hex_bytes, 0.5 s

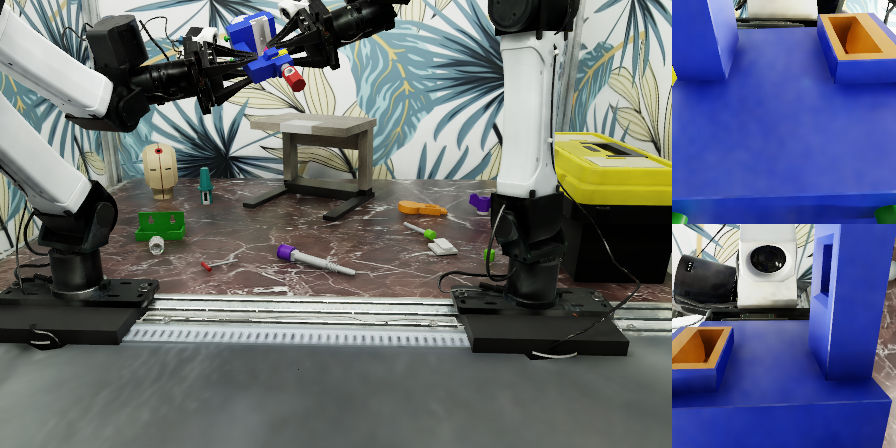R -92 20 889, -91 34 -25, 13 80 59, 28. L -130 39 853, 97 -18 14, -7 -84 -54, 26. Camera 354, 0 32 95, 100 0 0

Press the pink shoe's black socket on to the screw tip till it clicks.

8158048038027EF7EEFFF80C7FE8027F48077FBFFF
